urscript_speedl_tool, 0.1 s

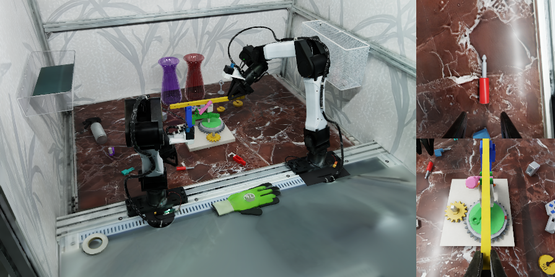R 89 709 1246, -70 67 -26, -35 0 94, 10. L -126 806 952, 39 92 8, 22 -1 -98, 37. Camera 861, 0 60 80, 100 0 0

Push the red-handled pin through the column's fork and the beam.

speedl(in_tool([0.000, 0.000, 0.000, 0.00, 0.00, 0.00]), a=5) # right
rq_move(255) # right
speedl(in_tool([-0.003, -0.002, 0.050, 0.01, 0.01, -0.04]), a=5) # left
rq_move(154) # left
